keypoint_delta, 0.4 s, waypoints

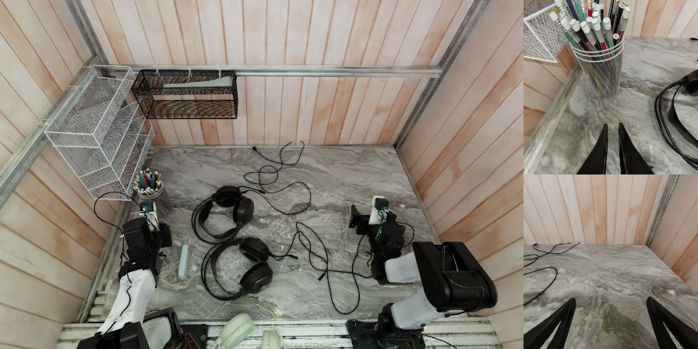R 367 791 477, 6 21 98, 100 -3 -5, 94. L -332 787 409, -17 56 81, 98 3 18, 14. Camera 889, 0 79 62, 100 0 0

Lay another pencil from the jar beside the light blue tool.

R500500500 L513477528461406535455408521
